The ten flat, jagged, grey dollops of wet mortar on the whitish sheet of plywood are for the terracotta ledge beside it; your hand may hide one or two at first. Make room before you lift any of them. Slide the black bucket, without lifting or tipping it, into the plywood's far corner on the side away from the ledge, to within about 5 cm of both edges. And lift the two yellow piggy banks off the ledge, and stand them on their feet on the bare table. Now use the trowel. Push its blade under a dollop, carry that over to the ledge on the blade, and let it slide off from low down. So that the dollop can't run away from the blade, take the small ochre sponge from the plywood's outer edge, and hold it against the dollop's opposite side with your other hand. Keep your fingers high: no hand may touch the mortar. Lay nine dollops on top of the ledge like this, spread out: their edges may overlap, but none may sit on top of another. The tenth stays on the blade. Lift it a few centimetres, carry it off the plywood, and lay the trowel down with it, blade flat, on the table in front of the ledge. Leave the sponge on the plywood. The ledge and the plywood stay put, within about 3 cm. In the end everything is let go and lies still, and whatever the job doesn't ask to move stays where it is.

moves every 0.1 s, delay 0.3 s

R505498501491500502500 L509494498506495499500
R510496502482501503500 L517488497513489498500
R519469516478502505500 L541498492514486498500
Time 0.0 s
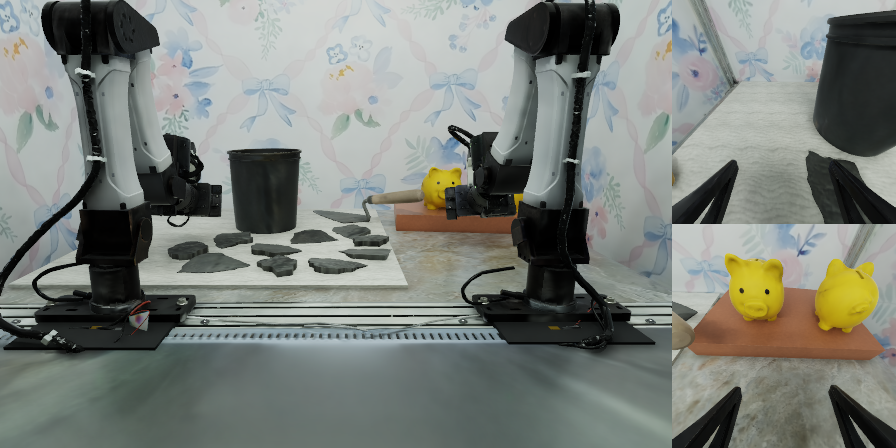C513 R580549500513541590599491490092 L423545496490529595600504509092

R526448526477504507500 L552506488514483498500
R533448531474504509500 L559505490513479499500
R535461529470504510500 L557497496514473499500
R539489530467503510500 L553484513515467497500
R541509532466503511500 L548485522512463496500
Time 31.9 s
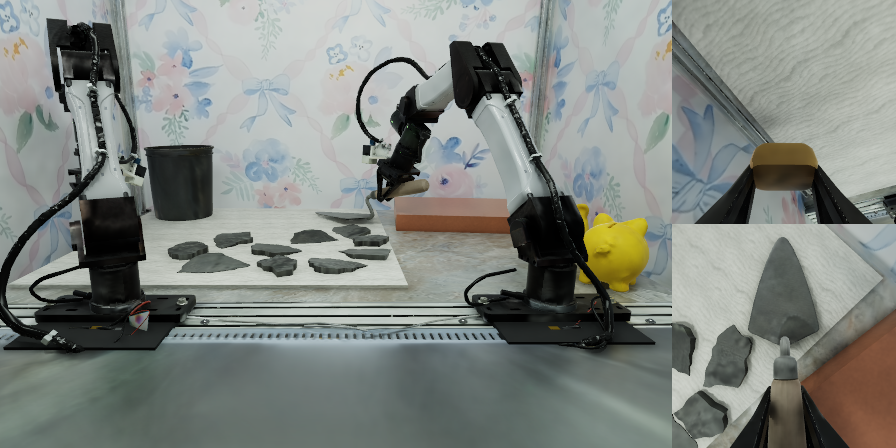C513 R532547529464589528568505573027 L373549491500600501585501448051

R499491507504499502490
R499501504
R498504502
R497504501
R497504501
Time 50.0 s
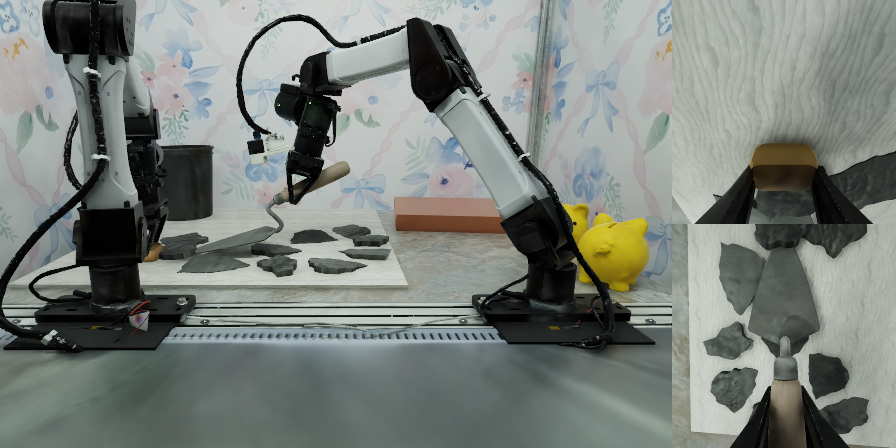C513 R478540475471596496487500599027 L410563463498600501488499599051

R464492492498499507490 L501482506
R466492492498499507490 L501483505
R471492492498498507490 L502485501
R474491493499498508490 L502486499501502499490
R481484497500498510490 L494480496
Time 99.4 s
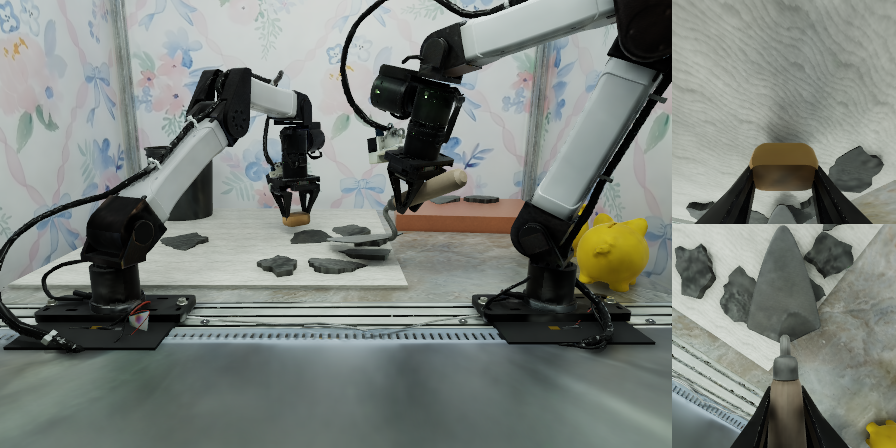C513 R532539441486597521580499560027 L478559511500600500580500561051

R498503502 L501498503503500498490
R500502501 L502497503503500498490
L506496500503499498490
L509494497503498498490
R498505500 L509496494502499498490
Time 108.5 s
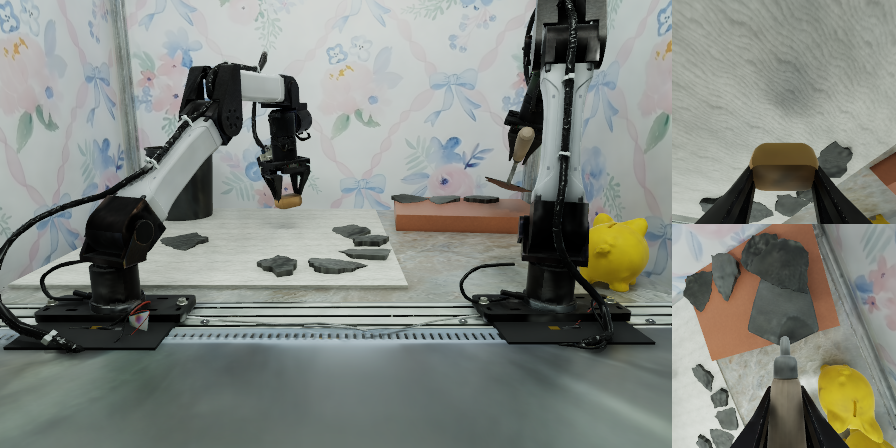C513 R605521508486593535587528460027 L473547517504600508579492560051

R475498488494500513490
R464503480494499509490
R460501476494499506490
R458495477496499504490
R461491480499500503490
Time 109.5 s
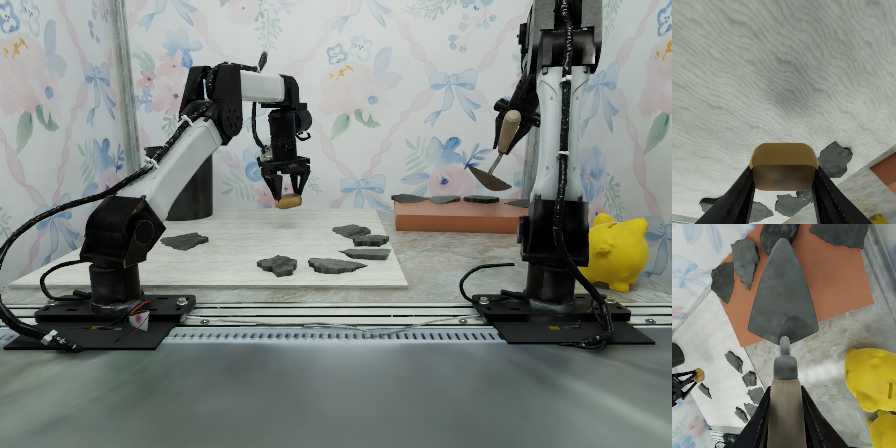C513 R592516505476591533583537458027 L473547517504600508579492560051

R492507488495502502490
R496509488494501501490
R496508488495501501490
R495508488495500502490
R495508487495500502490
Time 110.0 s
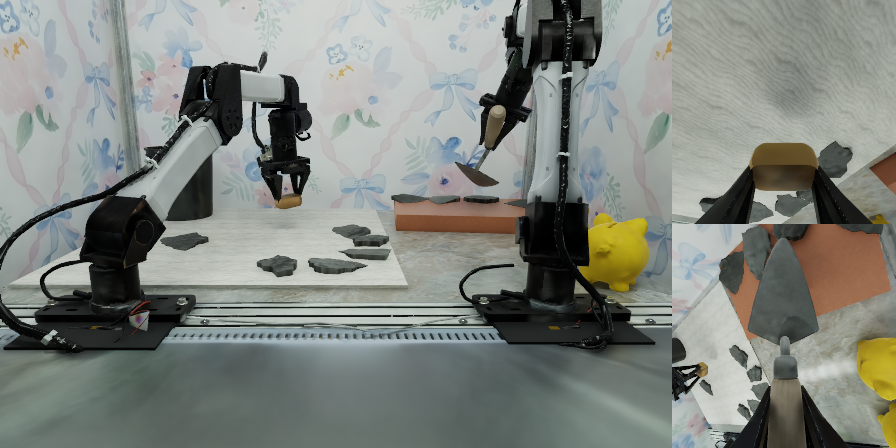C513 R586514503477591534583537459027 L473547517504600508579492560051

R495506489495500502490
R495503491496500501490
R496500494
R497500495
R499500497
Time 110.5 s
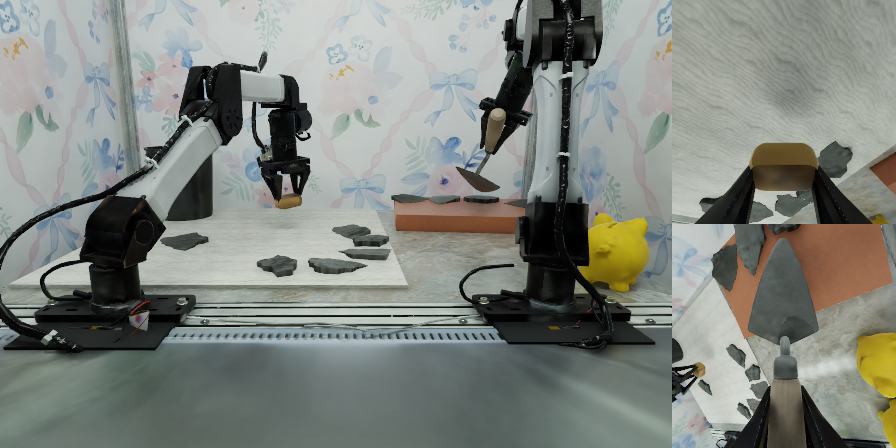C513 R586516501476592531583536457027 L473547517504600508579492560051

hold
hold
hold
hold
hold
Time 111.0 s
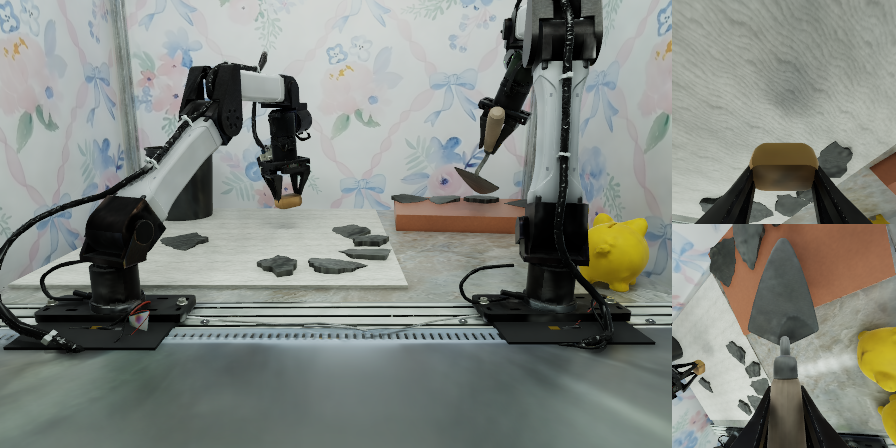C513 R585516500476593529583535456027 L473547517504600508579492560051

R511502500498496490490
R522503500496492480490
R535503502494486468490
R545505506491483460490
R551509507487480455490
R555510506483480452490
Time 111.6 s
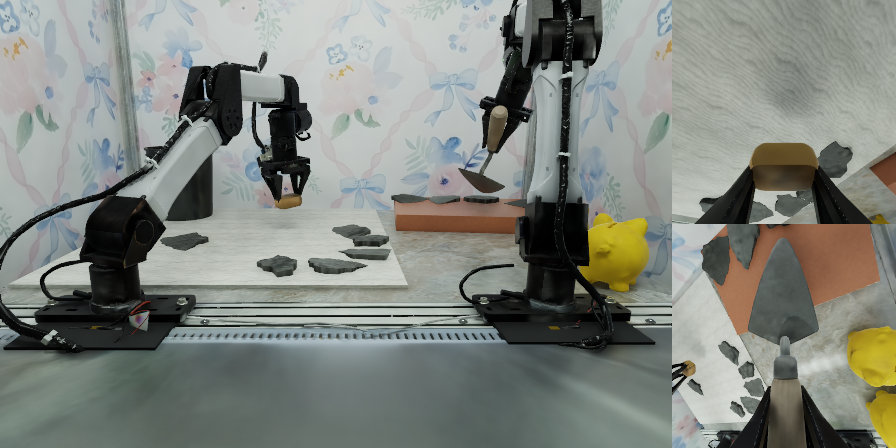C513 R589514499487595528589524460027 L473547517504600508579492560051

R557504508481479452490
R559497511480479451490
R560493515479479451490
R559492515478479451490
R559495514478481455490
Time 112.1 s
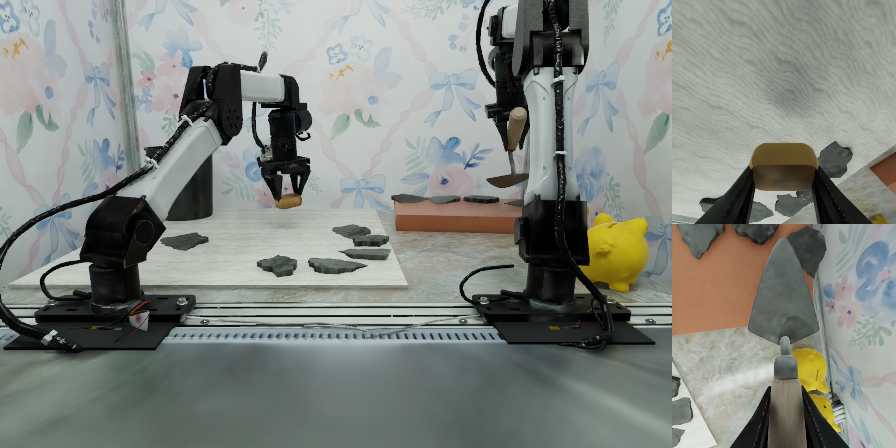C513 R604515503529594517595473486027 L473547517504600508579492560051

R559496513479483459490
R554499512482487466490
R550503509483490472490
R543503506487495478490
R536503505489498482490
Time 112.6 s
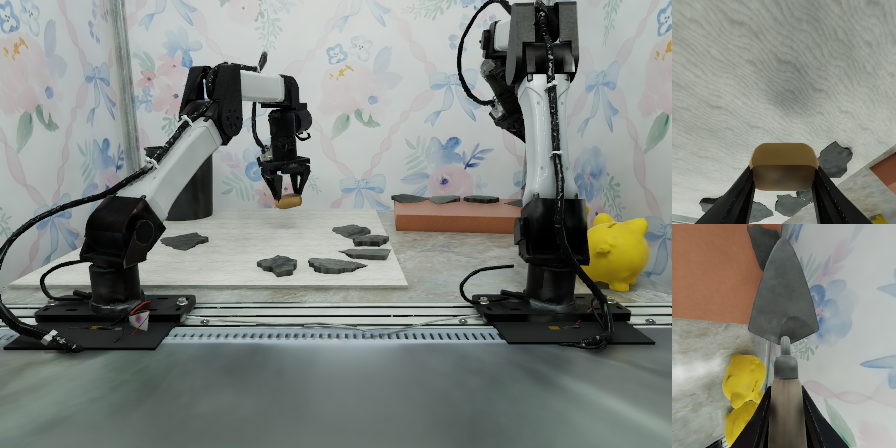C513 R620513508564575512572435522027 L473547517504600508579492560051

R526503504492500486490
R520504503494501488490
R517504501496503490490
R516504500497504491490
R515503499497504491490
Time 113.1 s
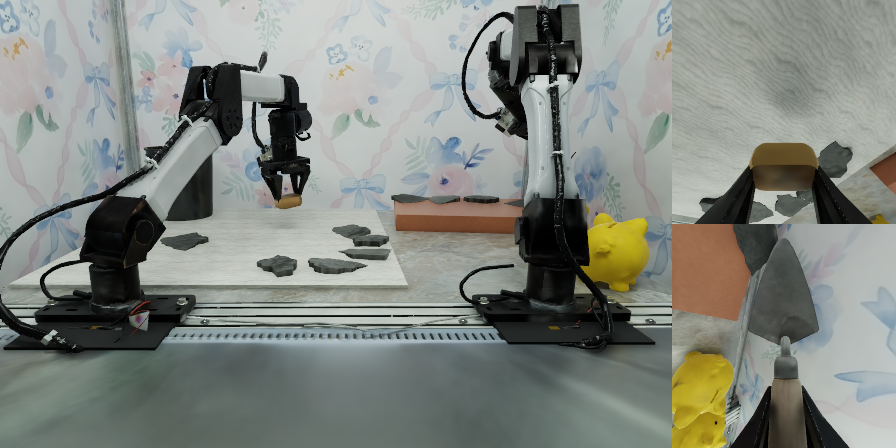C513 R626513510571570512564430533027 L473547517504600508579492560051

R515503499497505491490
R514503498497504492490
R511502498498504494490
R508499498499503495490
R504496498500502497490
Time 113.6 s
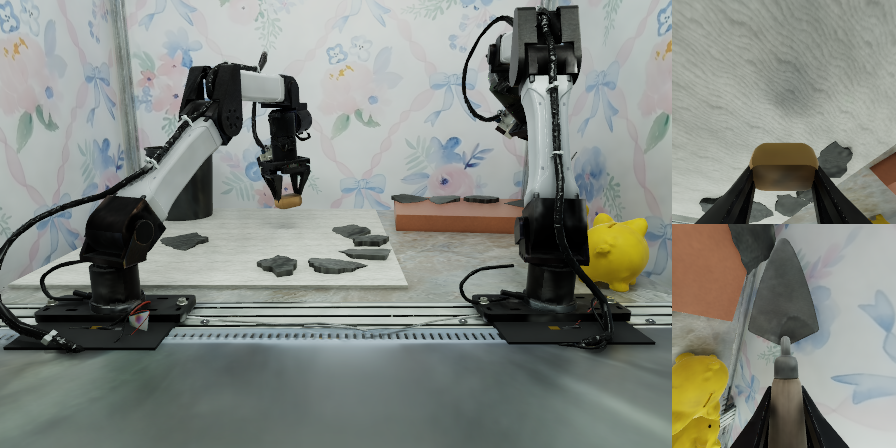C513 R629515510574567509561428534027 L473547517504600508579492560051

R501496499
R500498500
hold
hold
hold
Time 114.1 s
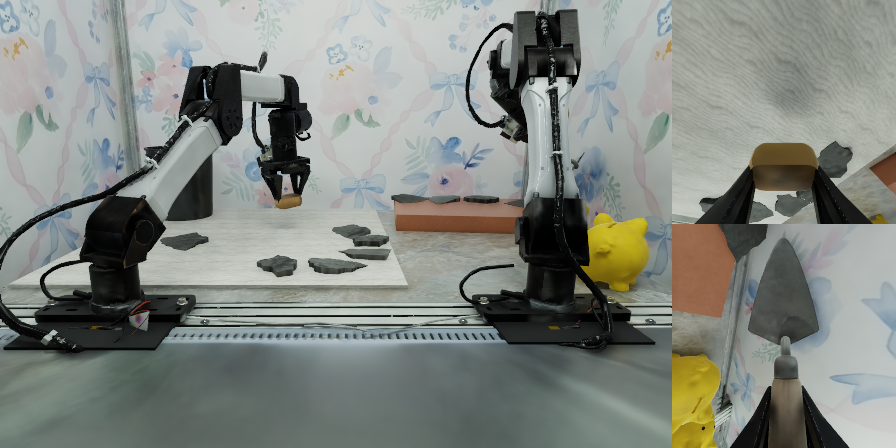C513 R630514510577564507558426533027 L473547517504600508579492560051

hold
hold
hold
hold
R498500500503500500490
R496501501506501500490
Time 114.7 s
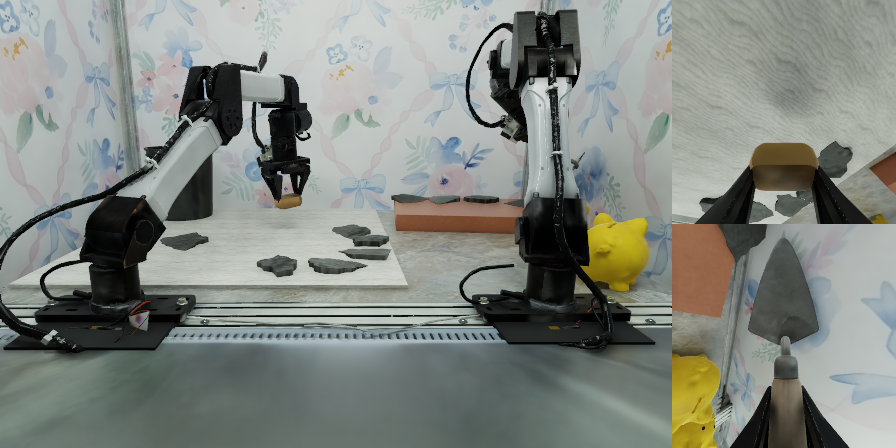C513 R630514510577564507559426533027 L473547517504600508579492560051

R493508500505501500490
R489512499504501500490
R484509499501500500490
R480504500499499499490
R476498501
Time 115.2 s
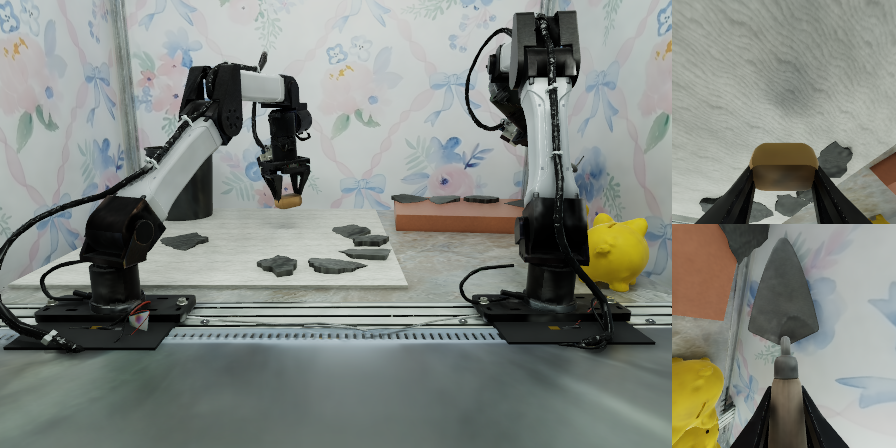C513 R630518510576564506560426531027 L473547517504600508579492560051

R475498499
R476496498
R477496498
R481498499
R486502500497499501490
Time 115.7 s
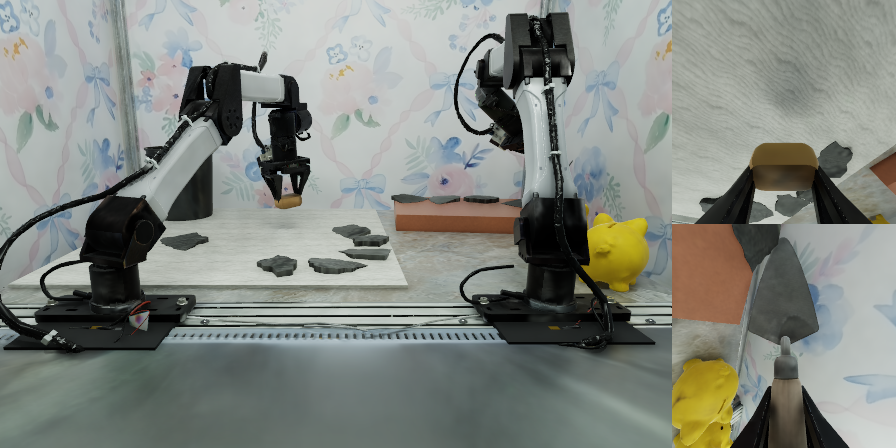C513 R622519510577564507559425530027 L473547517504600508579492560051

R493503498497499500490
R497503497497499500490
R502496494497499501490
R507491492497499502490
R505488487500501504490
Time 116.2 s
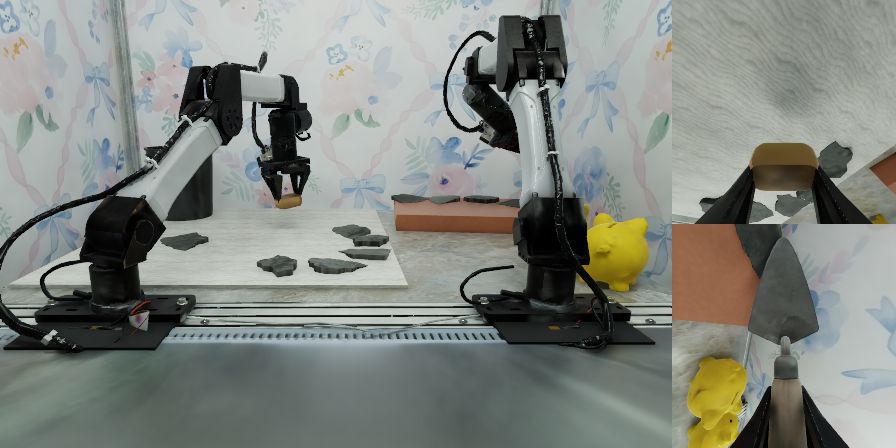C513 R618518512576564508559425530027 L473547517504600508579492560051

R502487483503502506490
R497487486505501506490
R493484490506500504490
R493486492505499503490
R494490493503499502490
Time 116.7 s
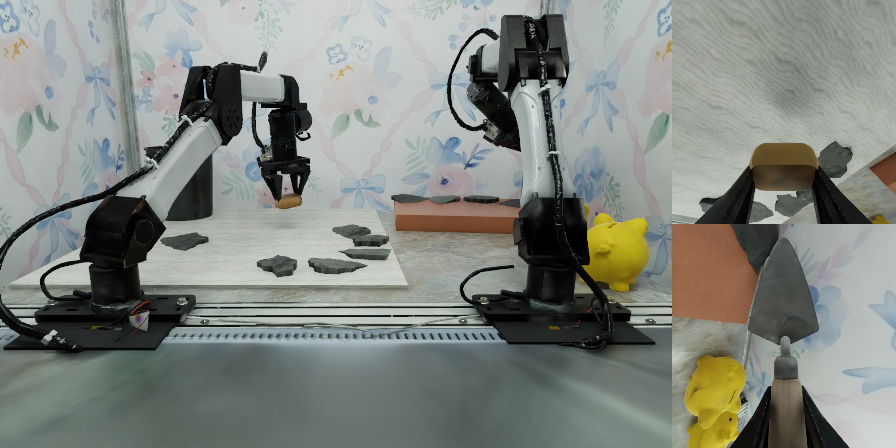C513 R620517510575566507562427528027 L473547517504600508579492560051

R495493494502499502490
R495494494
R495494494
R495494494
R496494495
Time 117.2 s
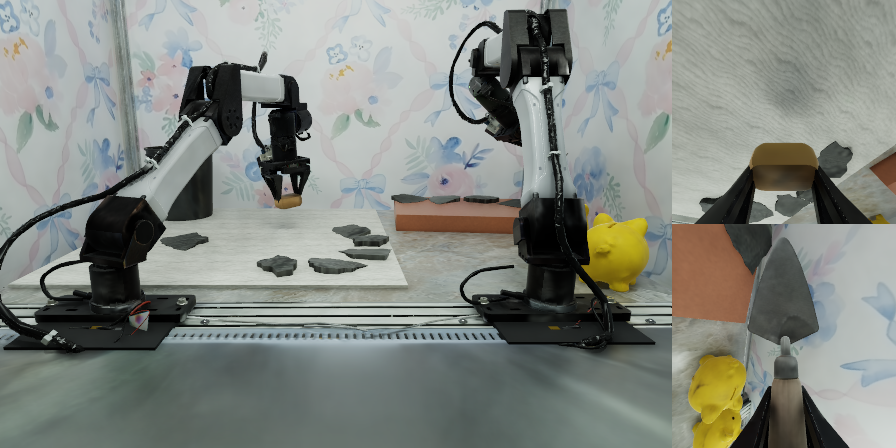C513 R619515509575566508562426524027 L473547517504600508579492560051

R497495497
R498498499
R498501500
R499503501
R499503501
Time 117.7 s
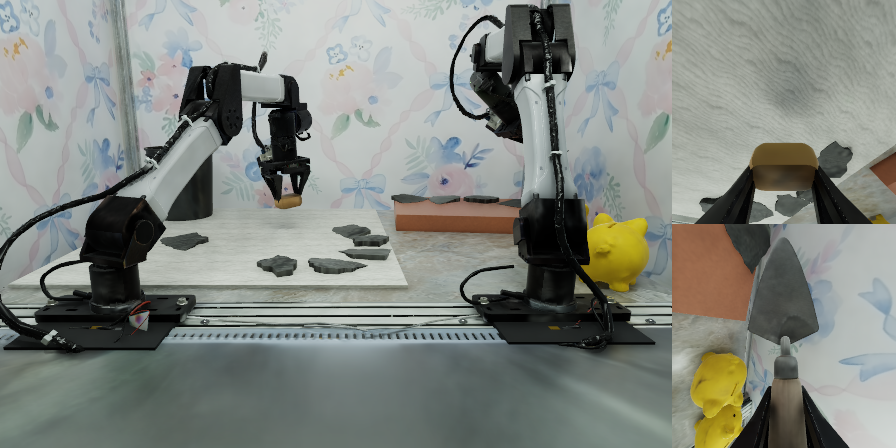C513 R619513508574567510563426523027 L473547517504600508579492560051

R499502501
R499502501
R499502501
R500502500
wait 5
R496502491500496506490 L505501495500498500490
R491502481501493511490 L510501490500497500490
R486500458503488519490 L517501480499495500490
R483491443507486523490 L523492475501494499490
R484488435510485526490 L526481474504493498490
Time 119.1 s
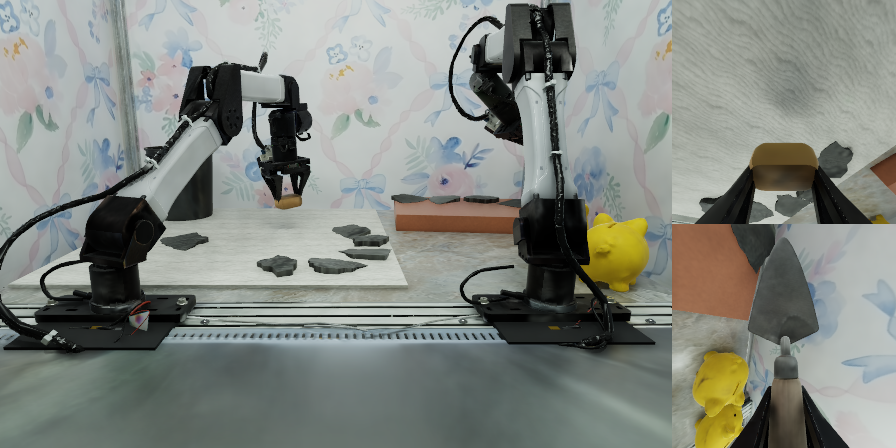C513 R617516505571570510565430528027 L473550515503600505579494561051

R484491438511484527490 L527477475506492497490
R480502446510481528490 L526479476506491497490
R476513450507479529490 L525485475504491498490
R473517454505477528490 L524488474503491498490
R471516457505475527490 L524489473503491498490
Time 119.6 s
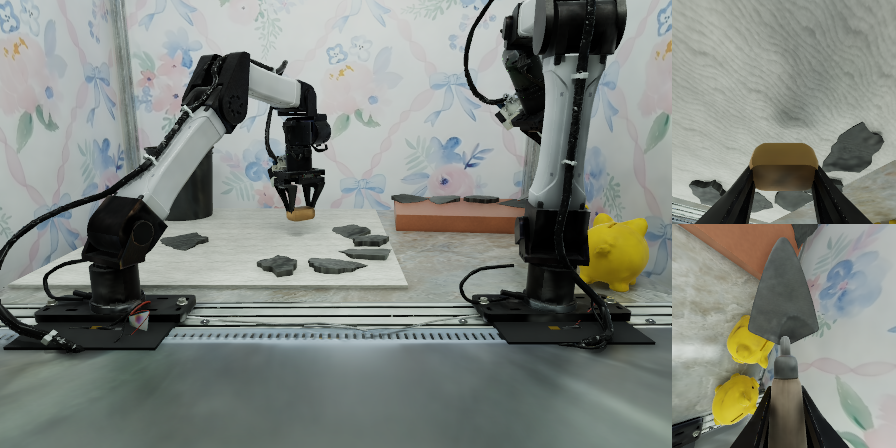C513 R613513475547585523579448534027 L483551502501600500577499564051

R468514460503474525490 L523488472503491498490
R466513463501472523490 L525486473504491498490
R464511468499470521490 L525488475504491498490
R462511470498469521490 L524491475503492498490
R460511473498469520490 L517497481503493498490
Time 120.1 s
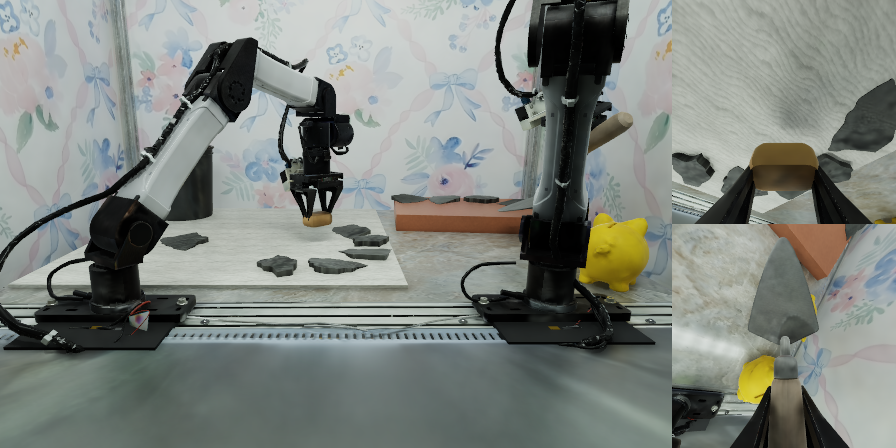C513 R609519452519594530582468548027 L493552489500600498572501569051

R457511474497470520490 L510501487503494498490
R454512476497471520490 L505502494503495498490
R453513478497473521490 L503501499504496498490
R450517481498476521490 L503498501504497497490
R448519484498480521490 L502497500504498498490
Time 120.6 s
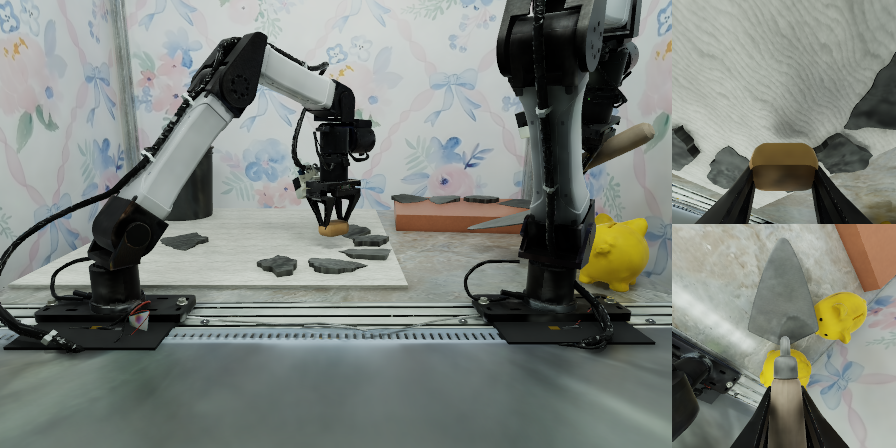C513 R601524440498597523567484572027 L500556480499600497569503572051

R450520489500486518490 L501493501504498498490
R453518494501490516490 L501490501504499498490
R460513498502495515490 L500489501503499498490
R468509501502498514490 L499489501503499498490
R475503503502501514490 L499488501503499498490
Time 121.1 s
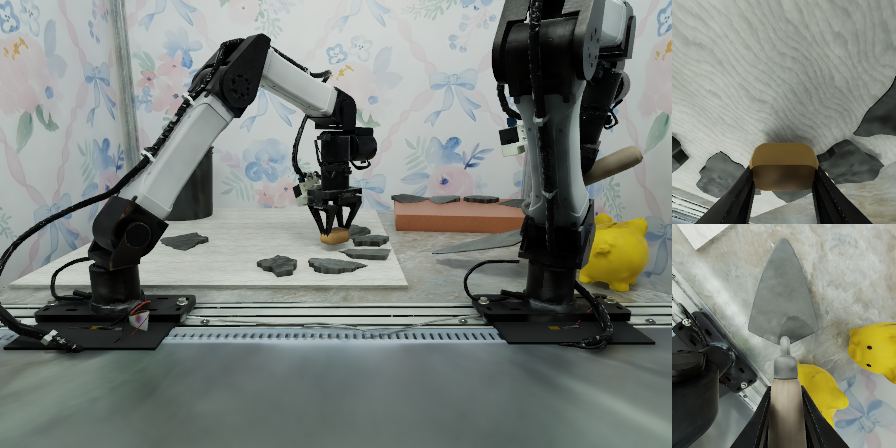C513 R590533432486598515550494587027 L501559480499600498568502573051

R478500504502501514490 L499489501503499498490
R479498503502501514490 L499489501503499498490
R479498503501501514490 L500492501
R479498502501501514490 L500497501
R479498502501501514490
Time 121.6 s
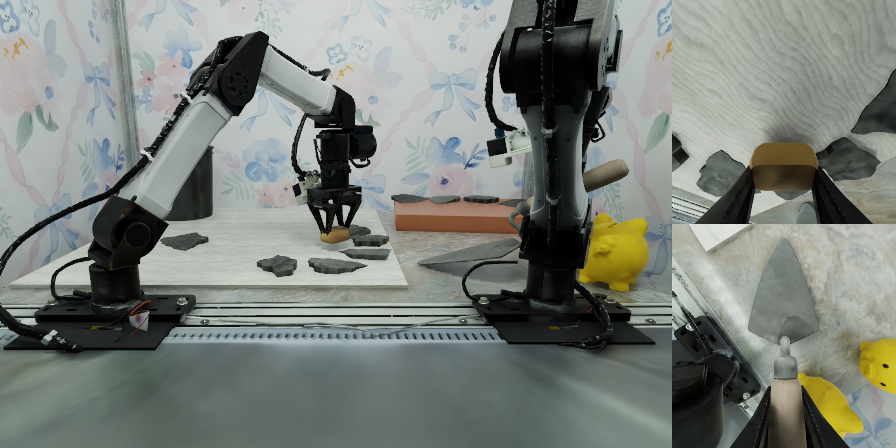C513 R587536432485598516548493588027 L501557480501600500568499574051

R480497501501500513490 L499502500
R483497500501500511490 L499503499
R486497501501500508490 L499503499
R490498501501500506490 L500502500
R494499502501500504490
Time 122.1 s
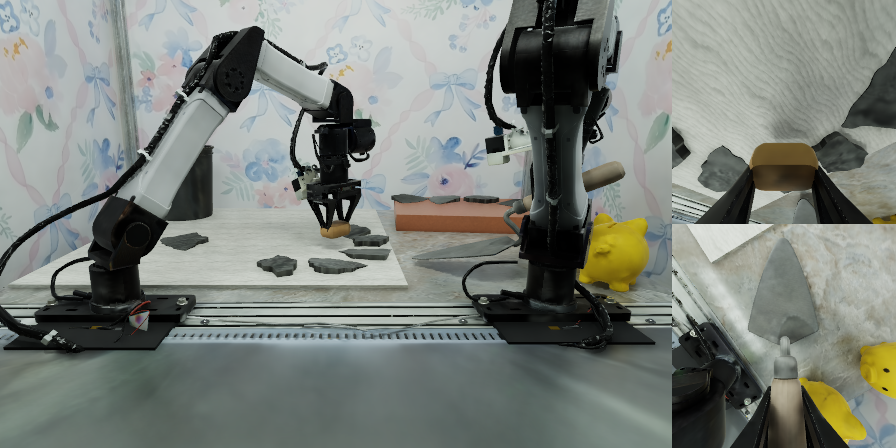C513 R584535433479596517549495587027 L501555480502600502567498574051

R498499501
hold
hold
hold
hold
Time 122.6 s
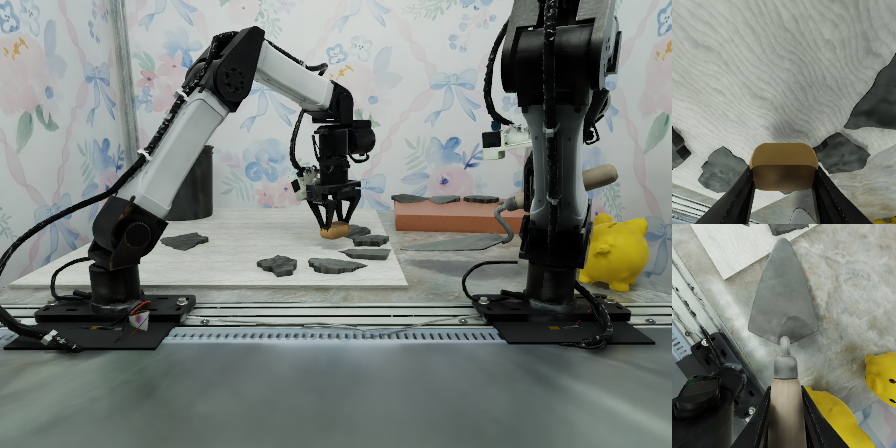C513 R581535433474595517549498587027 L501556480501600501567498574051

R497513504499502503490 L500506501
R493525508497504507490 L501511501
R492528508497504506490 L500517500
R493522510499503503490 L498522498
R498510511503502500490 L496524496
R501504509503502498490 L496521497
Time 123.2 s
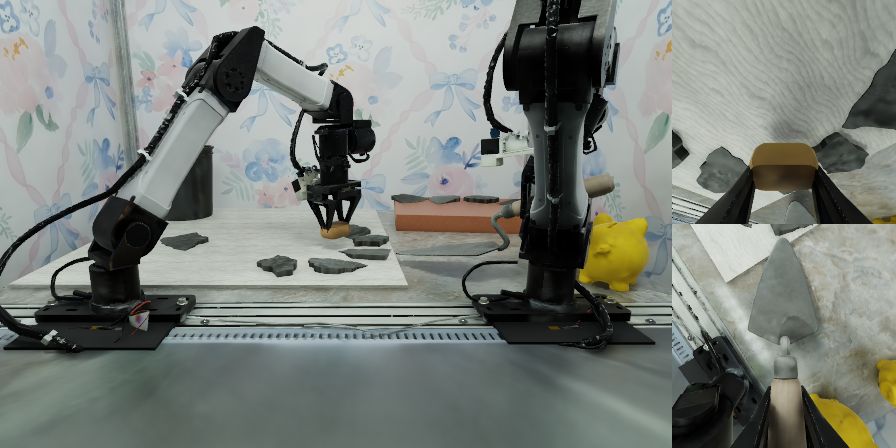C513 R579542433467594512550507586027 L501557480502600502567497574051

R504502506502502498490 L498515499
R504501505502501497490 L498511500
R503501503502501498490 L503509496498500502490
R503501503 L507509491497499503490
R502505504 L510508490498500502490
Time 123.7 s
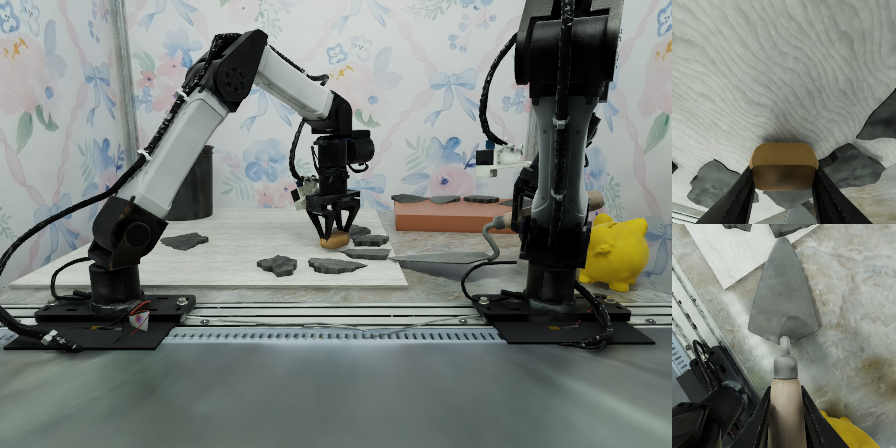C513 R578544434466593514551506586027 L501561480502600502567497574051

R501508505501502498490 L512507489499500501490
R498506508502502497490 L507507492
R496503509503503496490 L503507495
R494501511503503496490 L500507498
R492501513502503497490 L500507498
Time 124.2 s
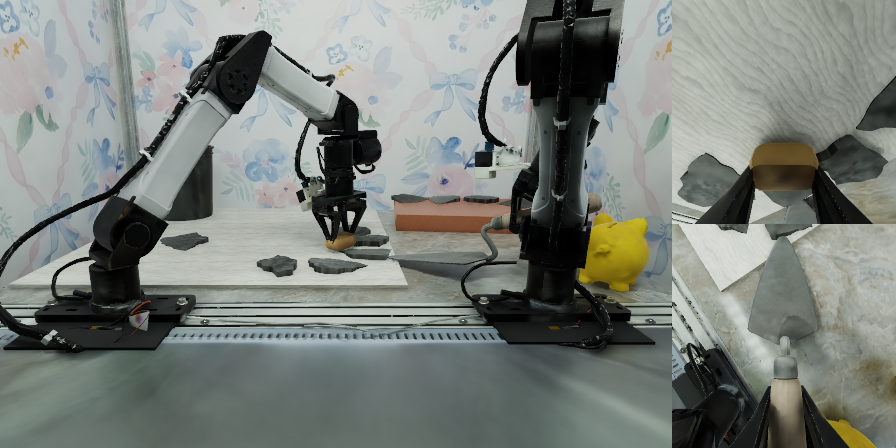C513 R577545436466593516551505586027 L504561477502600502567497574051

R491503514501503497490 L500507498
R491505514500504496490 L500507498
R488496520501504497490 L500507498
R487488526502505497490 L500507498
R484482530504505497490 L500507498
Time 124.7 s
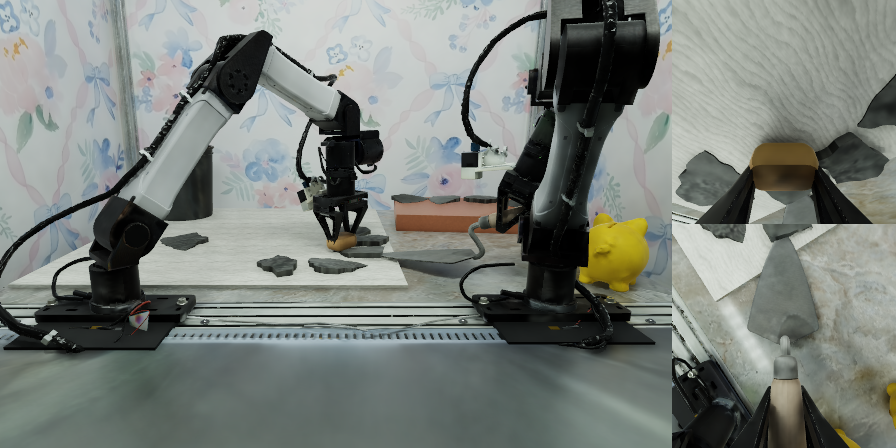C513 R571545439468593518551501586027 L504561477502600503567497574051

R480478533507505498490 L500507497
R476481535508505500490 L500505497
R473484537509505501490 L499503496
R470486540510504502490 L500497497
R467486542511504503490 L500491497499501499490
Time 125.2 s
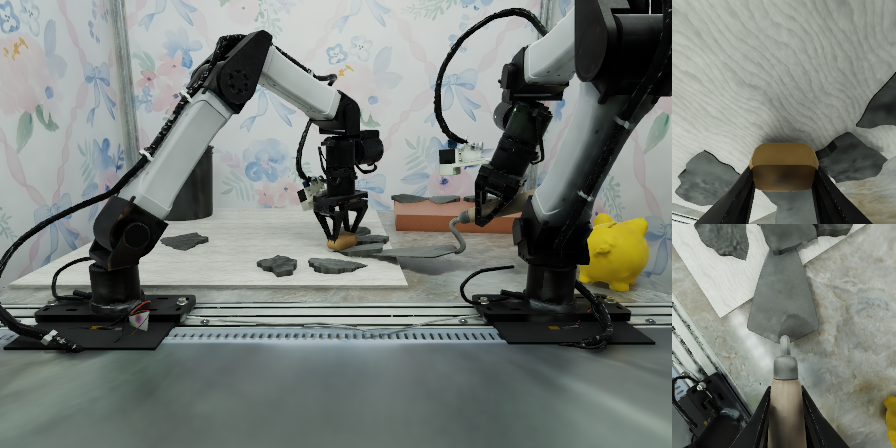C513 R564542443471595514551503586027 L504561478502600503567497574051

R469486542512503503490 L501490497
R473485540512504503490 L501488497
R478485538513503503490 L502488497
R480485537513503504490 L502489495499502497490
R486481530512501504490 L493484500499502498490
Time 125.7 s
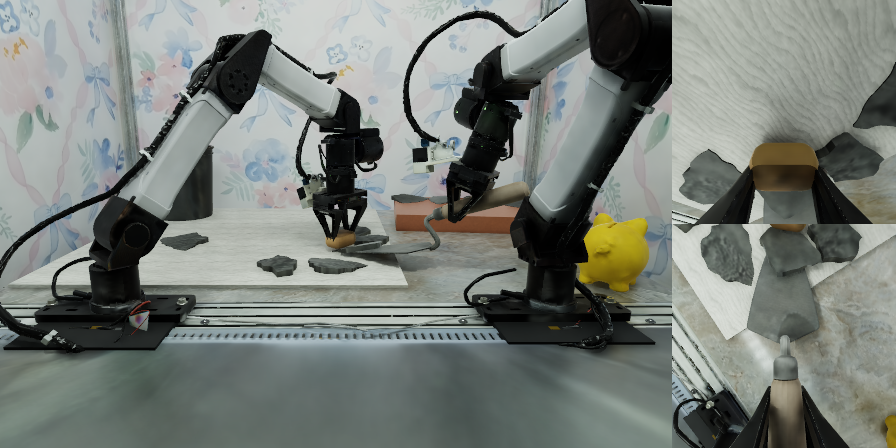C513 R553542448472595511551505586027 L504560478500600504567497574051

R489477524511500504490 L484477505498503498490
R494476518513499508490 L476466510499502497490
R499474512514498512490 L469455514500502497490
R500481508512499513490 L473458512500501498490
R500490505509499513490 L482465507
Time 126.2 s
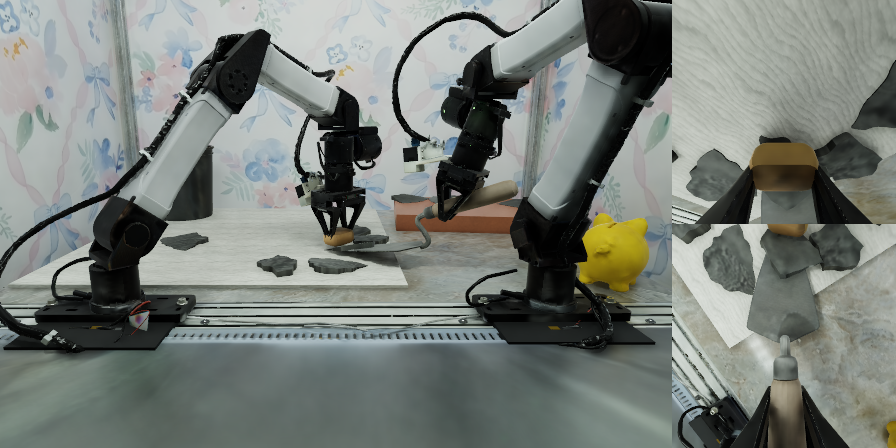C513 R551542449471595510551506586027 L501559479499600501567499574051

R496495506507498510490 L490477499
R494495509507497507490 L495484495498503499490
R493490513509496505490 L497484496
R493488514509497505490 L498484497
R494488515509497504490 L498485497
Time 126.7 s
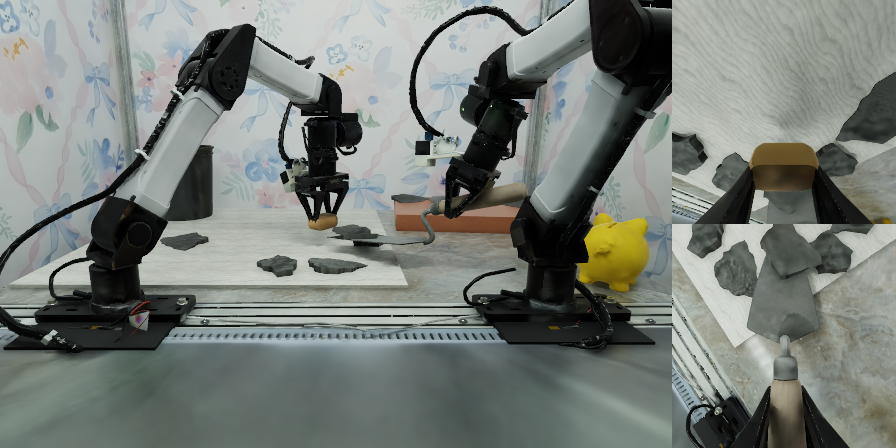C513 R553541447463592513554510584027 L494552484500600501566499575051

R494488515509497504490 L498486497
R495489515509498504490 L499486498
R496490513508499503490 L500487500
R497491511506500502490 L500489501
R498494507504500501490 L500493501
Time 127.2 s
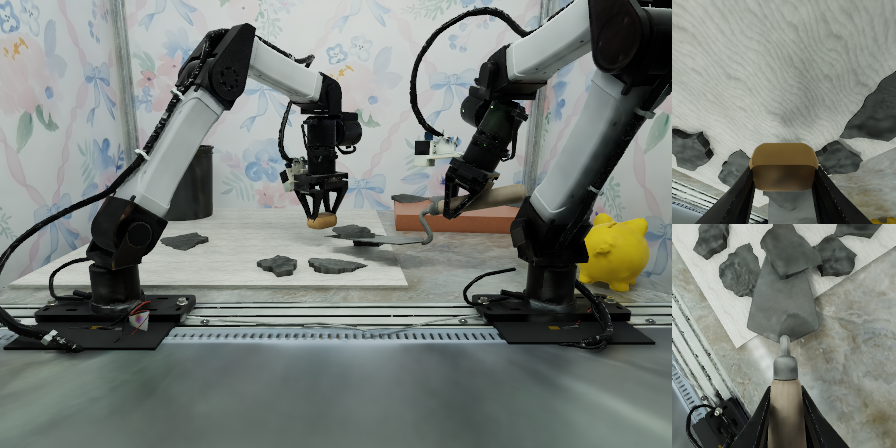C513 R552540447461591514551509585027 L494551482500600499567501574051

R499496504
R500498502 L499502501
L499503501
L499503501
L500503501
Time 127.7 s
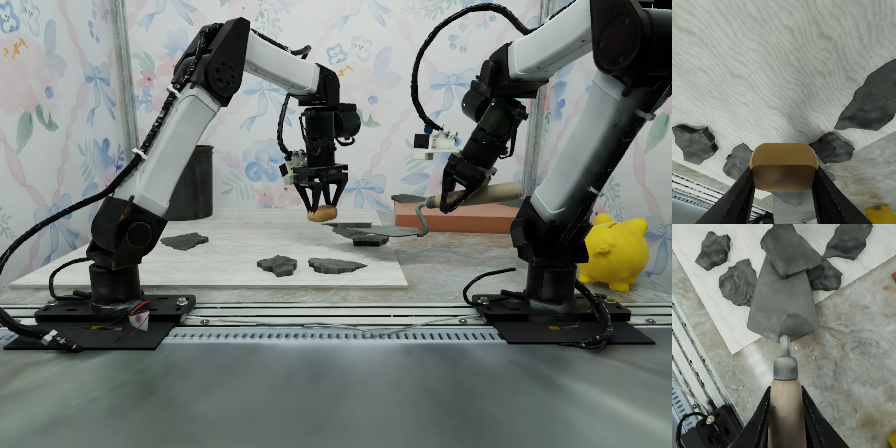C513 R551539450459589519551505586027 L494547483502600501568498574051

L500502500
L501502500
L500502500
L500502500
L500502500
L500502500
L500502500
L500502500
L500502500
L500502500
R507493503500505498490 L489504501501501500490
R514486505501511496490 L478505502502501500490
R522479509502517495490 L465504500
R528477513503522493490 L458498500
R531481518501525492490 L468492500503501499490
R533490518496527491490 L479488501503502499490
R534495524496529493490 L492490502503502499490
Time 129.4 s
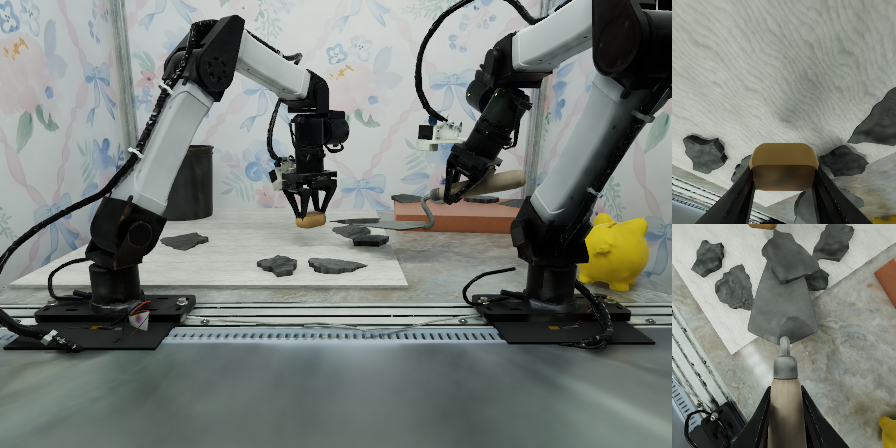C513 R555532453462589527560501580027 L484551481500600498566501575051

R535497531499531494490 L497495500
R535499534501531496490 L498497499
R534499537502531497490 L499497499
R533500541503532498490 L499496499
R532501545503532498490 L499496499
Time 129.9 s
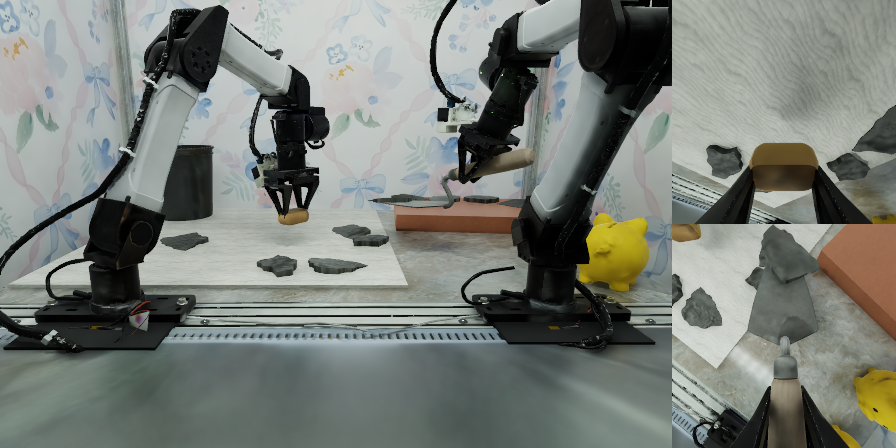C513 R565527461476590535582500557027 L479549482501600500566500575051

R531501549504532498490 L499496500
R531500552504533498490 L499496501
R531499556505533498490
R532497558505533498490
R531497559505532498490
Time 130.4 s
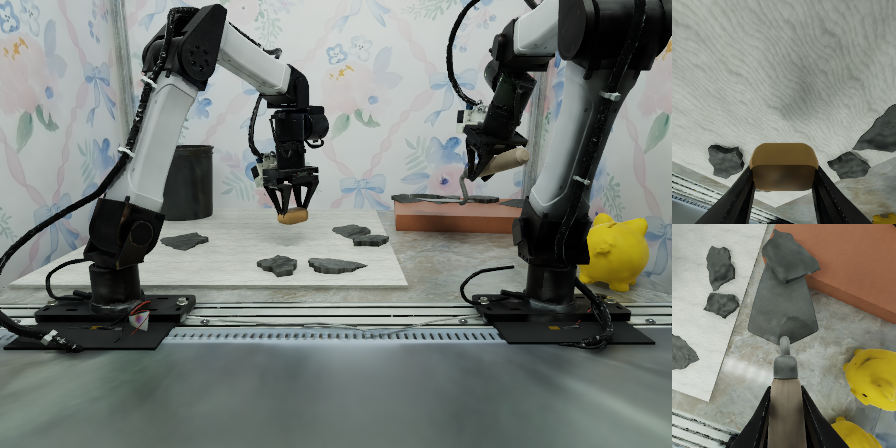C513 R573528476487591539597504523027 L479548482502600501567498574051

R529497559504531498490
R522500547499525501490
R517502534494521504490
R517499522491515508490
R517497513488510512490
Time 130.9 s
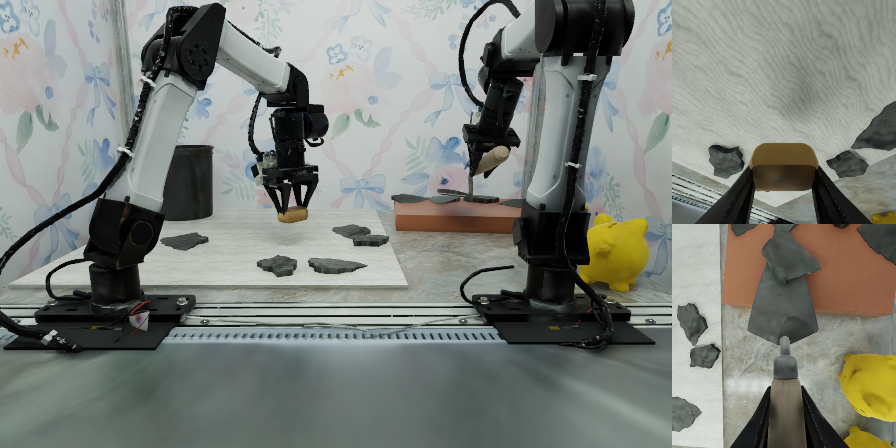C513 R578528493494591540599509494027 L479548482501600501567498574051

R514499505488506512490
R509502499489504511490
R502507494491502506490
R499509492492500503490
R500509494494500500490
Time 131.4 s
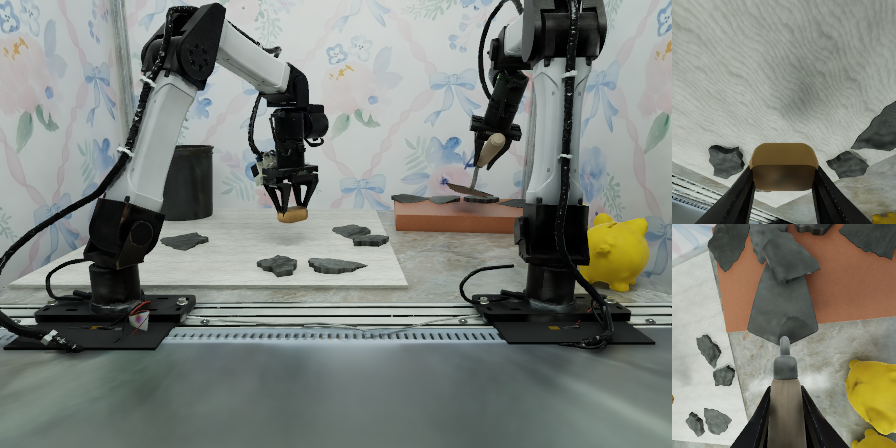C513 R584525502484592534595524480027 L479548482501600501567498574051

R503508497496501498490
R504501497491502504490
R503494496486503511490
R507489503485504515490
R509487504486505516490
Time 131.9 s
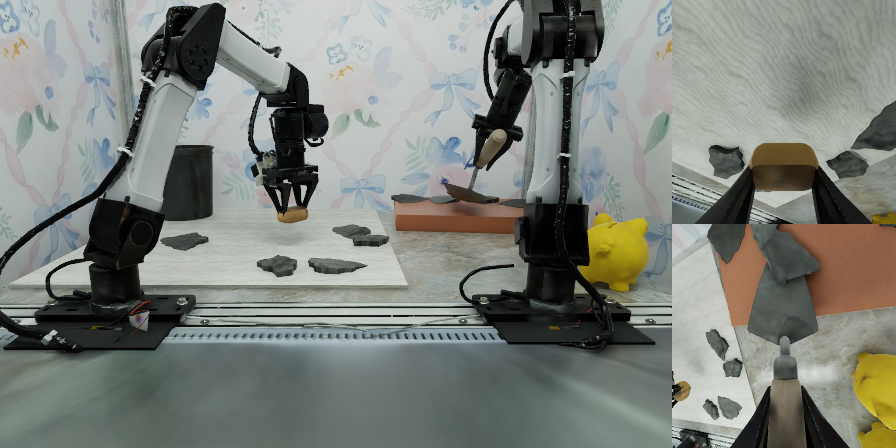C513 R582524501477593528593530478027 L479548482501600501567498574051

R498492496489504511490
R485497486492502506490
R475502476493501502490
R472502472494500500490
R471498472496500498490
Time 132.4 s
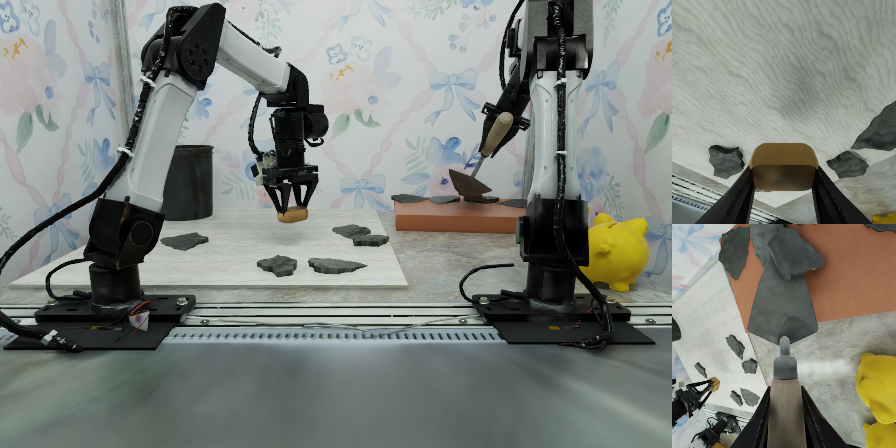C513 R586518506467591524587540470027 L479548482501600501567498574051

R474495476499501497490
R474495476500501495490
R473498474500501493490
R478500476498500493490
R484501479498499494490
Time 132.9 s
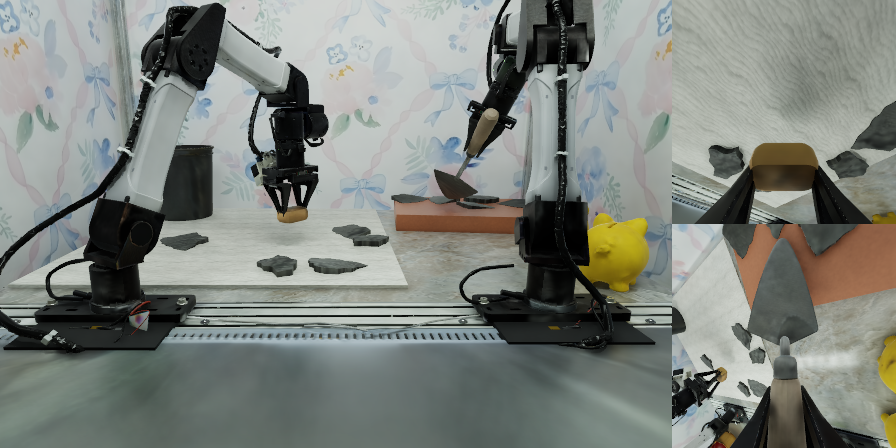C513 R574517499464591523586541471027 L479548482501600501567498574051

R496504486497501495490
R503508489496502495490
R506509491496502494490
R507509491496501494490
R507509491496501494490
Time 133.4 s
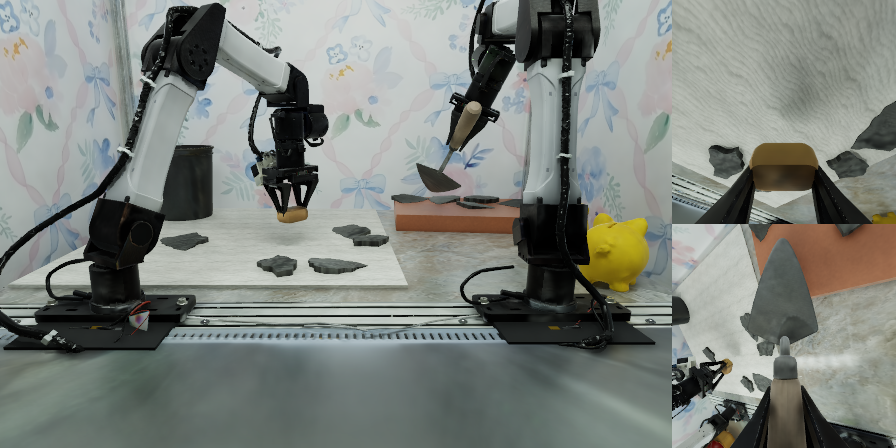C513 R565514495465591523588541474027 L479548482501600501567498574051

R506509491496501495490
R505508491497501496490
R503505493498500497490
R501501496
R500498498
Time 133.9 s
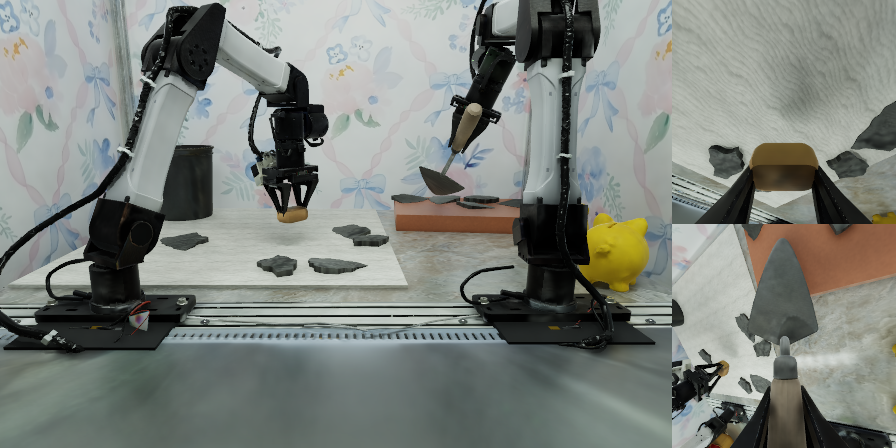C513 R567516493468592521589537472027 L479548482501600501567498574051

R499499499
hold
hold
hold
R493502493501495498490 L490501502500498500490
